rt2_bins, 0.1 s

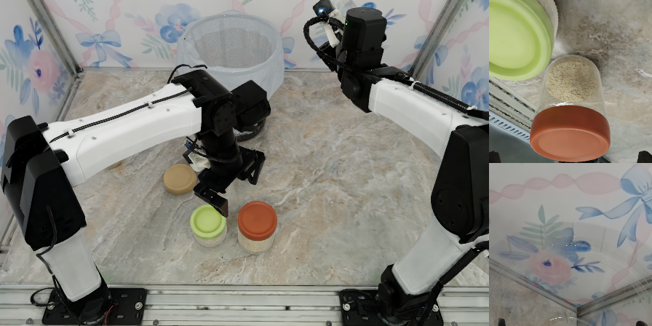R 531 -238 292, 96 -18 -20, 1 -71 71, 83. L 185 11 152, -20 -22 -95, 80 -60 -3, 93. Camera -121 -1 714, 56 0 -83, 1 -100 0

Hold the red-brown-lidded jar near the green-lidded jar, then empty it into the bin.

0 132 111 114 141 126 125 73 128 127 128 128 128 127 0
